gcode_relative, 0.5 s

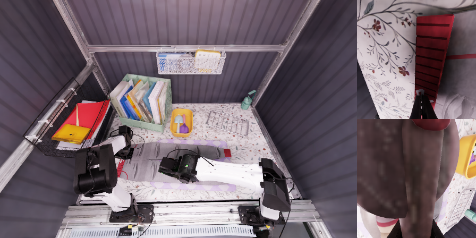R 198 50 127, 51 -5 -86, 85 -9 51, 24. L 278 427 28, 2 39 -92, -3 -92 -39, 0. Camera -44 80 798, 63 1 -78, 1 -100 0

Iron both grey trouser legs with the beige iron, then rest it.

T1 G91 G1 X5.3 Y52.4 Z-6.5 A-0.3 B0.0 C-0.2 S0.0
T2 G91 G1 X0.1 Y0.6 Z0.8 A0.2 B-0.1 C-0.2 S0.0
